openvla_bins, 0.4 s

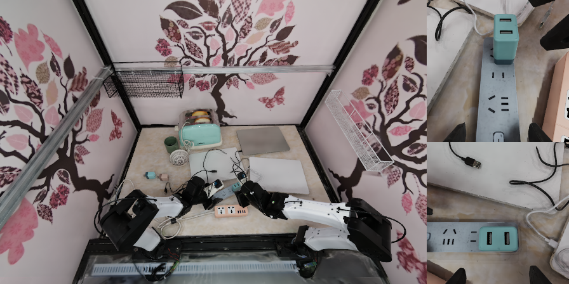R 133 234 831, -32 -2 95, 89 -36 29, 58. L 21 263 858, 72 11 69, 45 69 -57, 56. Camera 877, -1 -64 -77

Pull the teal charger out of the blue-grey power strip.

125 128 140 127 128 127 161 139 130 139 128 128 127 152
